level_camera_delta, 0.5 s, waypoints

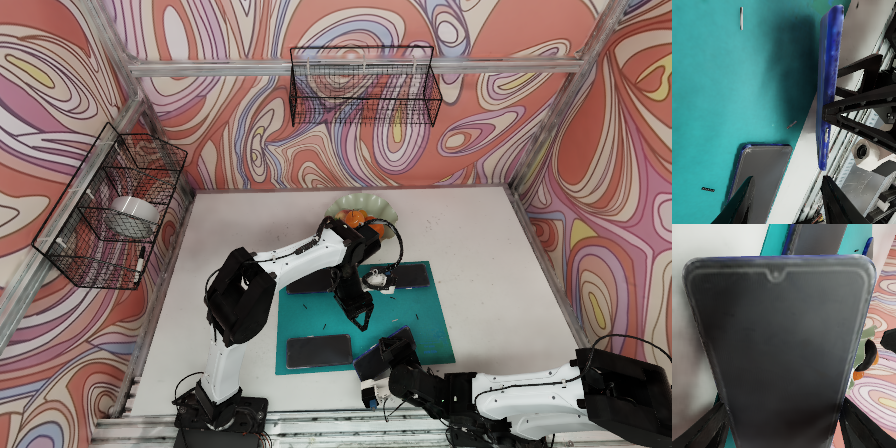R 121 844 265, -37 62 69, -36 -78 50, 76. L 47 788 330, 24 88 -41, 38 -48 -79, 47. Camera 888, -1 78 62, 100 1 0

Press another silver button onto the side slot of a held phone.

R535473499445515488482 L408537624545538514545
